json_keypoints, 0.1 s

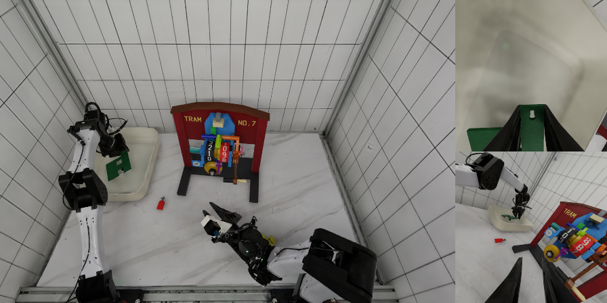R 227 -7 183, 73 68 6, 55 -64 53, 28. L 569 400 65, 35 -17 -92, 38 -87 31, 32. Camera -120 -62 880, 64 0 -76, 0 -100 0
{"right": {"points": [138.9, -88.7, 176.4, 213.4, 8.3, 170.5, 239.9, -22.5, 196.2]}, "left": {"points": [527.4, 420.8, 175.0, 579.1, 377.3, 72.6, 559.7, 422.5, 56.6]}}

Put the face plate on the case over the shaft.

{"right": {"points": [139.0, -88.8, 176.4, 213.2, 8.5, 170.3, 240.2, -22.7, 196.3]}, "left": {"points": [527.8, 421.1, 177.9, 574.2, 391.4, 70.8, 566.7, 408.9, 64.6]}}
